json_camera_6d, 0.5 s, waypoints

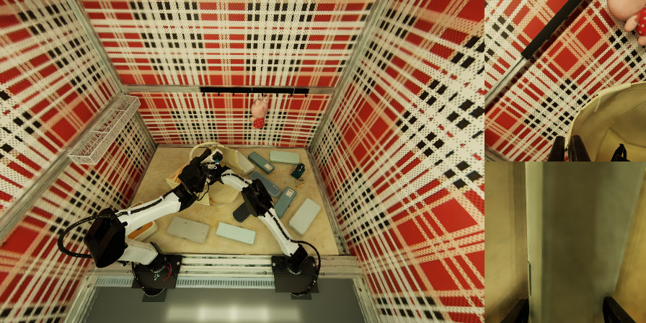R -236 89 1025, -60 15 79, -55 -79 -27, 56. L -156 -47 760, 13 -81 57, 70 49 53, 5. Camera 895, 1 -64 -77
{"right": {"position": [-0.236, 0.089, 1.025], "rotation": [-0.586, 0.591, -0.554, -0.548, -0.793, -0.267], "gripper": 0.056}, "left": {"position": [-0.156, -0.047, 0.760], "rotation": [0.704, -0.329, -0.630, 0.698, 0.487, 0.526], "gripper": 0.005}}

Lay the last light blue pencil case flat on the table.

{"right": {"position": [-0.240, 0.079, 1.024], "rotation": [-0.602, 0.586, -0.542, -0.515, -0.804, -0.297], "gripper": 0.076}, "left": {"position": [-0.146, -0.039, 0.764], "rotation": [0.699, -0.325, -0.637, 0.695, 0.520, 0.496], "gripper": 0.000}}
